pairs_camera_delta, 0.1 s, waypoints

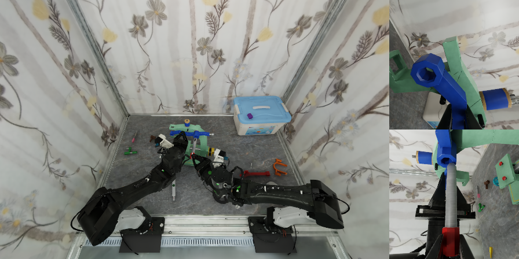R 0 126 701, -59 -54 60, 17 65 75, 18. L -60 24 784, 13 -76 63, 23 -60 -77, 14. Camera 897, 0 -63 -78

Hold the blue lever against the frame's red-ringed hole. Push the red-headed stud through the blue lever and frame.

R: position x=+3 y=-5 z=-4 rotation rx=+0.6 ry=-0.1 rz=+0.2 grip=-14 | L: position x=+0 y=-1 z=+0 grip=-14
